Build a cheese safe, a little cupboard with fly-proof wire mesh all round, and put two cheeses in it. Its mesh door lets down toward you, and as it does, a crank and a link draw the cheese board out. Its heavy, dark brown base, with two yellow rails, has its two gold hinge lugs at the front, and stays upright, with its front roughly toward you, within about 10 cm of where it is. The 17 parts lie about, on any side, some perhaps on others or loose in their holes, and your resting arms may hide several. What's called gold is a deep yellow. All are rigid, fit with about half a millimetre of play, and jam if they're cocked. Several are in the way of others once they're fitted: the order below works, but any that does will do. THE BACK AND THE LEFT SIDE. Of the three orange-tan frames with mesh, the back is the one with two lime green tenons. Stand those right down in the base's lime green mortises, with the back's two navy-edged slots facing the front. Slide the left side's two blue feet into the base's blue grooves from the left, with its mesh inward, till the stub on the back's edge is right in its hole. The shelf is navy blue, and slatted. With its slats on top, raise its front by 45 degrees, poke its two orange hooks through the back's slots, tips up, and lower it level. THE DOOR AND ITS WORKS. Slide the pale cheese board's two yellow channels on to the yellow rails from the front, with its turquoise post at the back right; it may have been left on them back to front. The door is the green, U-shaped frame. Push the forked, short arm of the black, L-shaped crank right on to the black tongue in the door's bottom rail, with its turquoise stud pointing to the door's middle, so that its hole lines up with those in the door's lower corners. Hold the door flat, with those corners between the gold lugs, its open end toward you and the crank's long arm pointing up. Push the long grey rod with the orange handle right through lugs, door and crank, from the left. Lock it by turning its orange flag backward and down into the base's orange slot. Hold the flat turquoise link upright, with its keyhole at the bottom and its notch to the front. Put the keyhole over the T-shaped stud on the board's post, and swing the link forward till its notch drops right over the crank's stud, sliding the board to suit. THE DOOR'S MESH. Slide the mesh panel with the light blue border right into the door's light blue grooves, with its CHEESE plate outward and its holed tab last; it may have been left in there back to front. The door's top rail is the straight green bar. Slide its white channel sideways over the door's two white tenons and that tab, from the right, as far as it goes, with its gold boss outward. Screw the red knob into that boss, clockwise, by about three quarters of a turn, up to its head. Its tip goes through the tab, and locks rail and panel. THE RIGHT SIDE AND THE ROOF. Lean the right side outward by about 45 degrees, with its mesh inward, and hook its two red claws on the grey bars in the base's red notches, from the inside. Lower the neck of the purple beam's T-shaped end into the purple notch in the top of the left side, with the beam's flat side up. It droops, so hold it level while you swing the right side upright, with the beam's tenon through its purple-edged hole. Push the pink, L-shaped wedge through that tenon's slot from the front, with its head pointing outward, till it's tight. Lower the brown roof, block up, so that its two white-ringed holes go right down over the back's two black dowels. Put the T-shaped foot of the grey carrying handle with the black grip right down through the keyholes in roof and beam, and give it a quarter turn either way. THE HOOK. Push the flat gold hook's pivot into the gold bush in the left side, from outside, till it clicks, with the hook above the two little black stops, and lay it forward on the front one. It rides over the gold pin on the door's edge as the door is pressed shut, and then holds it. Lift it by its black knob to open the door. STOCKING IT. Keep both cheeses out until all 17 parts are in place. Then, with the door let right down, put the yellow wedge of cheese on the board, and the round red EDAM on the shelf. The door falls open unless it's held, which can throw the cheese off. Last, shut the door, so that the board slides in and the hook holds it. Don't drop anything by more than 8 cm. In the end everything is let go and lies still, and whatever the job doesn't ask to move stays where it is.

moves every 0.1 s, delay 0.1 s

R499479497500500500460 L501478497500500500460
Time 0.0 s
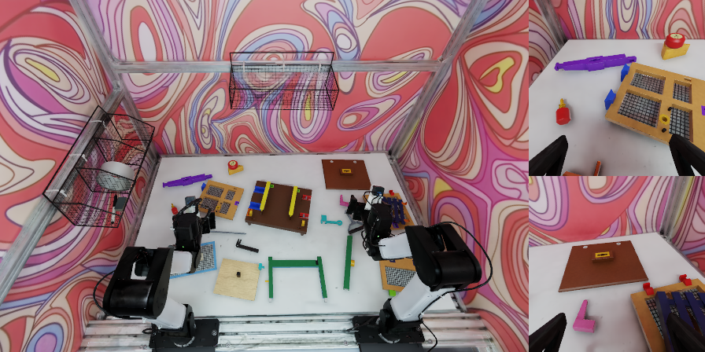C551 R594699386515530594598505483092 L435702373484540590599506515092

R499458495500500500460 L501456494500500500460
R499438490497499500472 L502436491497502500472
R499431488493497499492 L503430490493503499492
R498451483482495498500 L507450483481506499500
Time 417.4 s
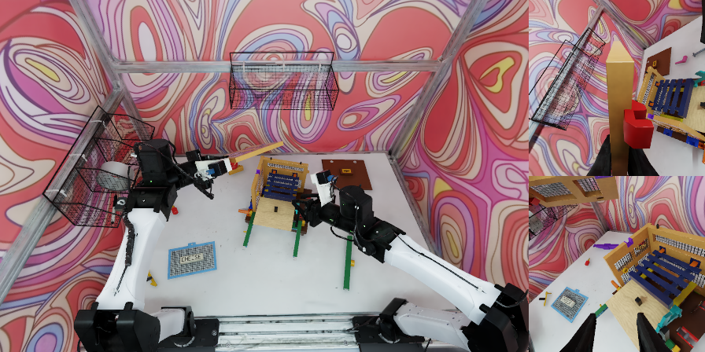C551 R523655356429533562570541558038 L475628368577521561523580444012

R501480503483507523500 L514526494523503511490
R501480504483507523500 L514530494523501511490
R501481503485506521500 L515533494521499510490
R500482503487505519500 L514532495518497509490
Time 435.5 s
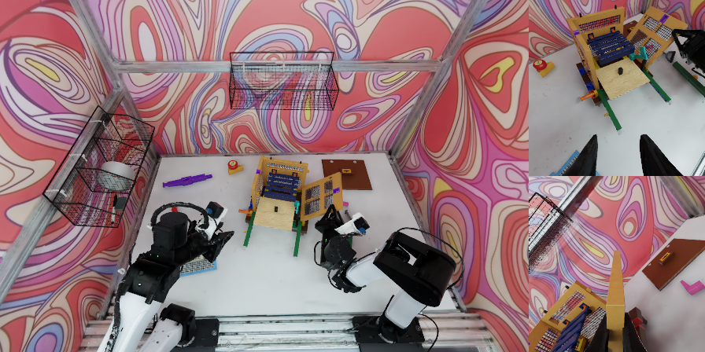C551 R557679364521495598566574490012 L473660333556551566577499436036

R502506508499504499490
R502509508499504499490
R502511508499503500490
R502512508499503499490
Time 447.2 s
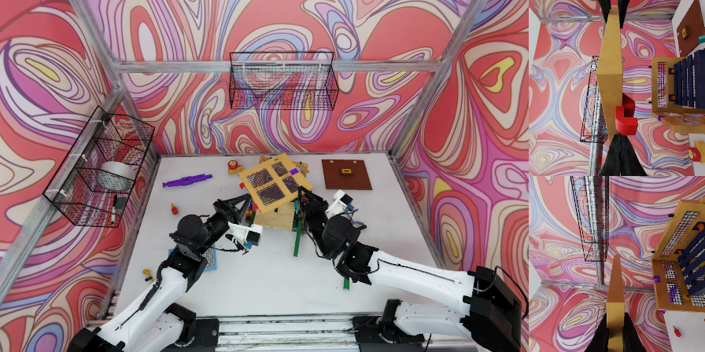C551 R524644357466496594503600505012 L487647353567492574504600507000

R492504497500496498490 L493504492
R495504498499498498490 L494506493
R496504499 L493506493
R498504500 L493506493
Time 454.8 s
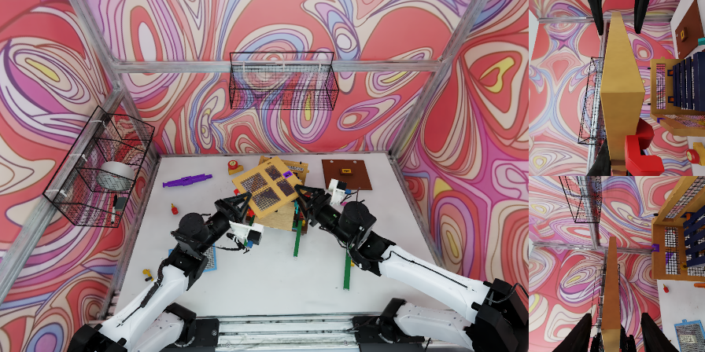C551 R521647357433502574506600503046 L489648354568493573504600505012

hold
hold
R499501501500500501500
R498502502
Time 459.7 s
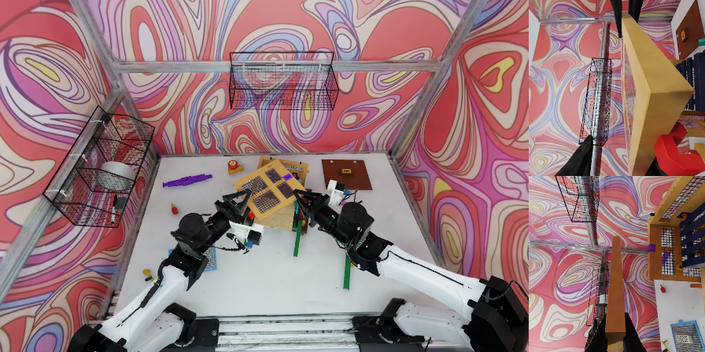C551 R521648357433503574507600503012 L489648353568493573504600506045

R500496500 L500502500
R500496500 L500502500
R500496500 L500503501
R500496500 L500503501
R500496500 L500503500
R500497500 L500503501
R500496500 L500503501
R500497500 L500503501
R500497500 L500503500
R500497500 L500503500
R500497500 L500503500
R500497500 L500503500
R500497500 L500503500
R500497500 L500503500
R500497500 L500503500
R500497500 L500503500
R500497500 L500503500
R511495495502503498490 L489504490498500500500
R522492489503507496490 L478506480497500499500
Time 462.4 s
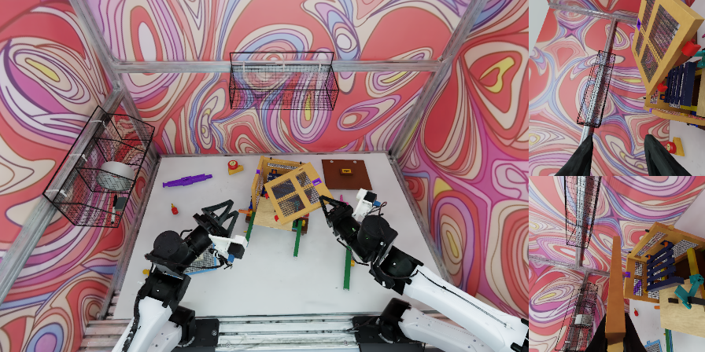C551 R541650353456510589531595505012 L478644341567493574520598491045

R545514510505522484490 L497531497466499490500
R543514512505522484490 L497532497466498490500
R542514512505522485490 L496532497466497490500
R540516515506521485490 L495531497466496490500
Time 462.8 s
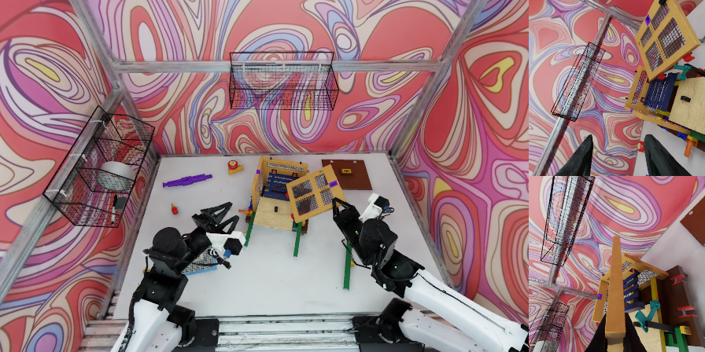C551 R553657356476515596549587499012 L478646340567503574531590470045

R537516517506521486490 L494530496466495490500
R534520522505521485490 L494530496467494490500
R529524524504520485490 L494531496468494491500
R521510519506515491490 L494529497473495494500
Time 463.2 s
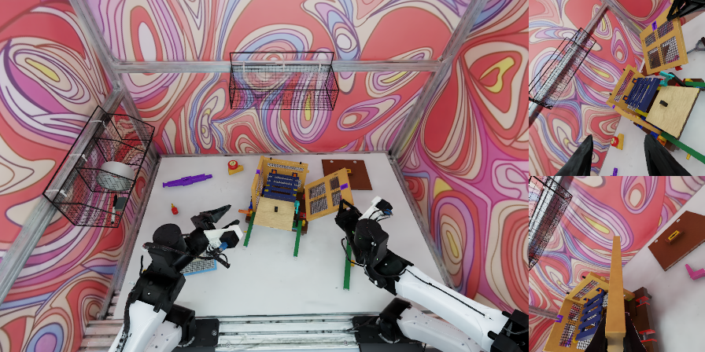C551 R562668362496519598564575487012 L478648338566512574541577451045

R507502515509511497490 L494528497475495495500
R496496512511508501490 L494526497477495496500
R490498512511507503490 L495526498478495496500
R489499509509505503490 L495525498480495497500
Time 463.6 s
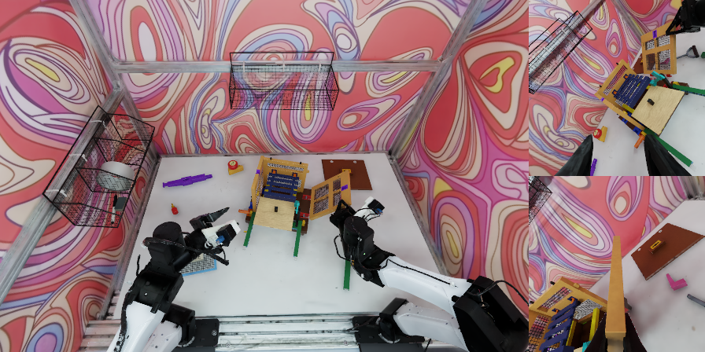C551 R562678368507520598572567481012 L477650337565519574549564441045

R494492506510505505490 L495524499483496498500
R499488503508504505490 L495525498479495497500
R502486501508504505490 L494525496476494495500
R503484500507504505490 L494525495472492493500
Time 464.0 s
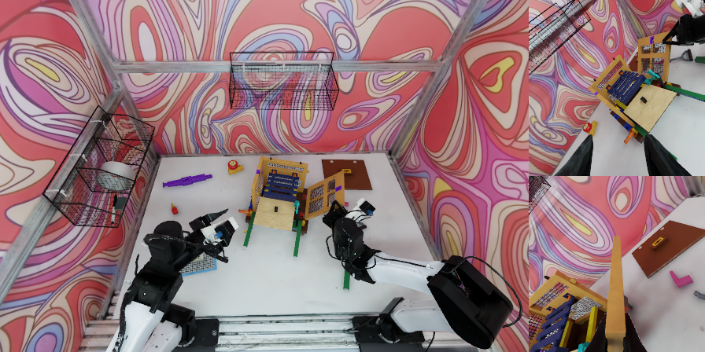C551 R560680369508518598572567481012 L476651337564523573554555436045

R503484500507504505490 L493527494470491492500
R503484501507504505490 L493528494469490492500
R504485501507504505490 L493529493468490492500
R504485501507503505490 L493529492468489492500
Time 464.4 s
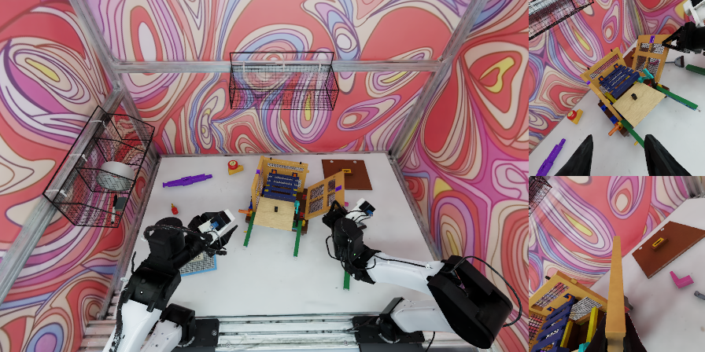C551 R560680369509518598572567481012 L475652336561531572564534431045

R504486501506503505490 L492529491468489492500
R504487501506503505490 L492529490468488492500
R501495500502501502490 L492529490469488492500
L494526491475491495500
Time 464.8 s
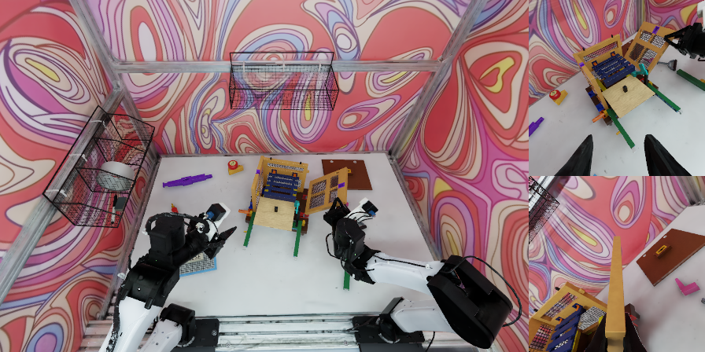C551 R561676369512511599568571483012 L474654335559539570572514432045

R498504500 L495524493481494498500
R498504500 L496521494486497501500
R498504500 L496519495489498502500
R497504500498498499490 L496518495491499502500
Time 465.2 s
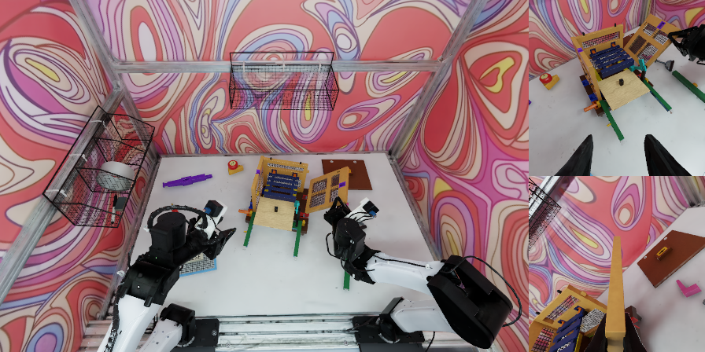C551 R561675369513511599567572484012 L474656334558544569576502435045

R497503500 L496517495492499503500
R498502500 L497515495493499502500
R498501500 L498512497494499502500
L498508498497500501500
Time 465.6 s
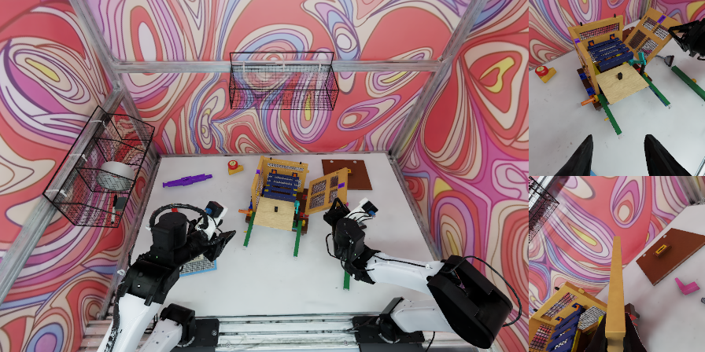C551 R561676369511512599568571483012 L473659333557548567576500435045

L499505499
L500502500
hold
hold
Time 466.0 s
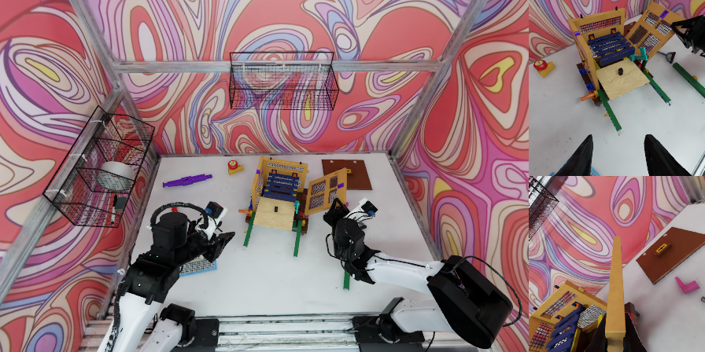C551 R561677369511513599569571483012 L473660333556551566577499436045

hold
hold
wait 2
L501498500
L501498500
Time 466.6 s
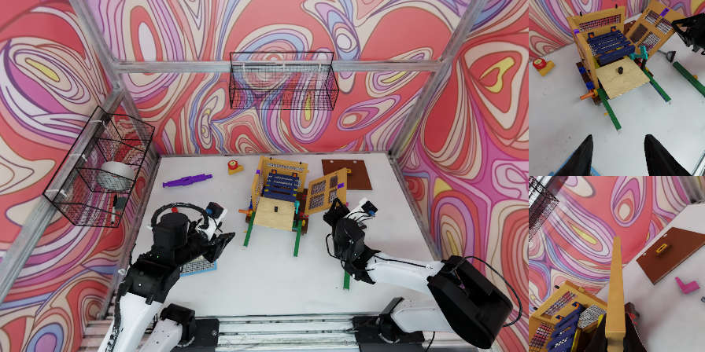C551 R561676369511513599569571483012 L473661333556551566577498436045

hold
hold
hold
hold
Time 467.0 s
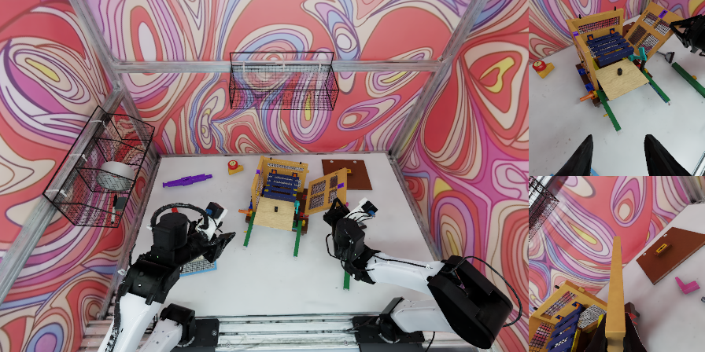C551 R561676369511513599569571483012 L473660333557550566576499435045

hold
R498502499
R497504497501499501490
R496506497
R495510496502499501490
R495515495
R496519494500499500490
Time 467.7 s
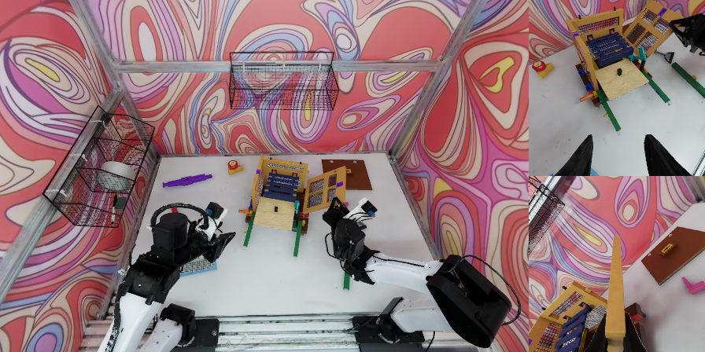C551 R559675369509510599567573487012 L473660333557550566576499435045

R498516494
R501512495
R502509496
R502510496
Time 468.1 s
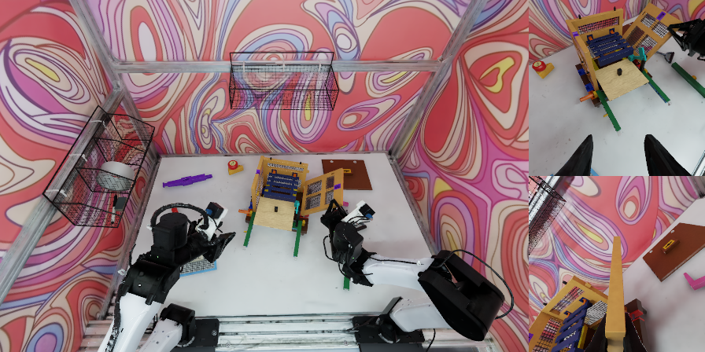C551 R558677368508509599566574488012 L473660333557550566576499435045

R502512496498501498490
R502512497498501498490
R502511497498501498490
R501507499
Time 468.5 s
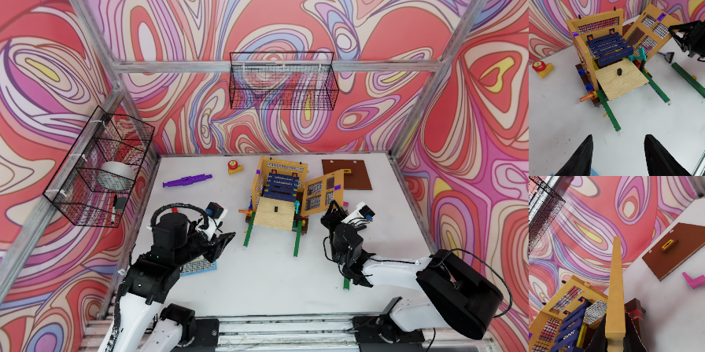C551 R558678368508509599566574488012 L473660333557550566576499435045

R500503499
hold
hold
hold
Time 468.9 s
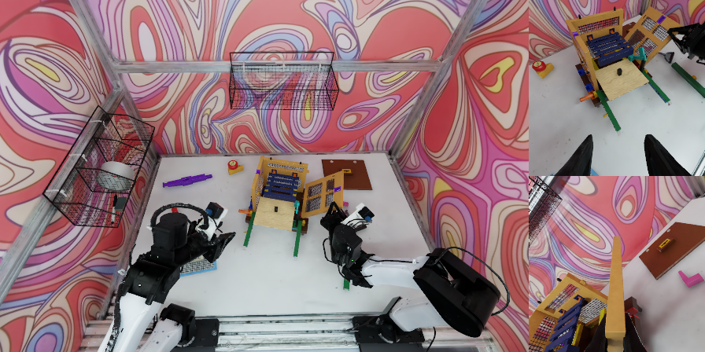C551 R558680367509510599567573487012 L473660333557550566576499435045

hold
R499499499
R499498499499499499490
R499498499
hold
R499500499
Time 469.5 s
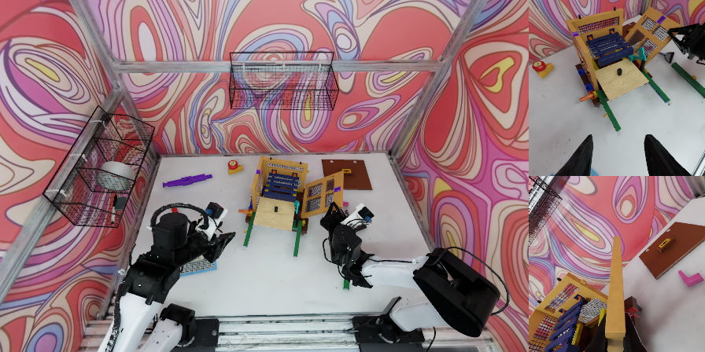C551 R558680367509510599567573487012 L473660333557550566576499435045

R499502499
R500503500
R500504500
R500504500
R500504500
hold
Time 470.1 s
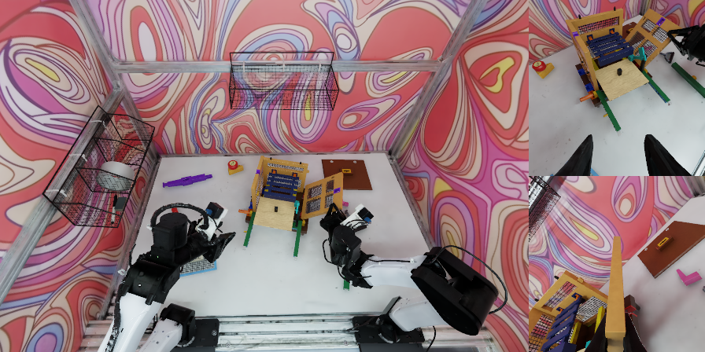C551 R558681367509511599568572486012 L473660333557550566576499435045

hold
hold
hold
hold
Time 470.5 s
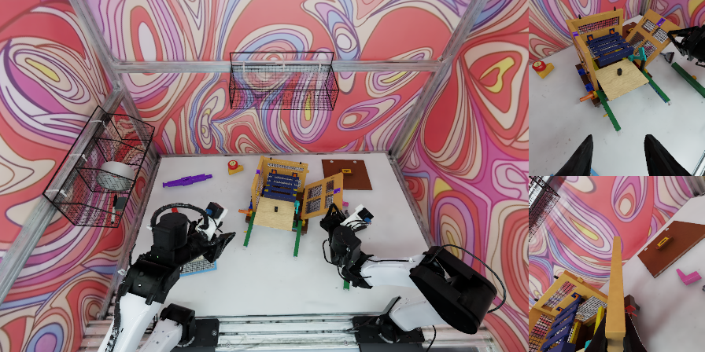C551 R558681367509510599567573486012 L473660333557550566576499435045

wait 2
R499501501
R499502501
R498503501
R499503500
R499503500
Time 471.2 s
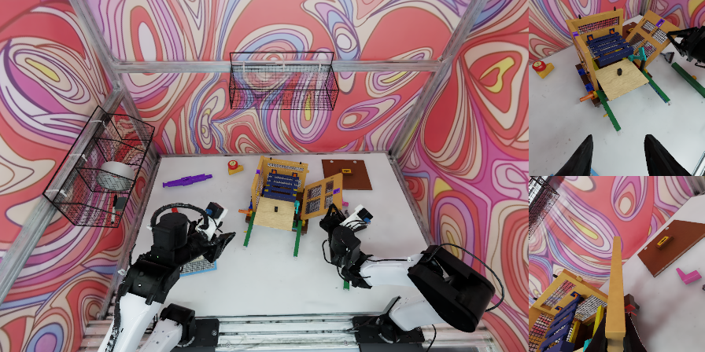C551 R558682367509511599568572486012 L473660333557550566576499435045

R500502500
R499503501500500501490
R499503501
R499503500
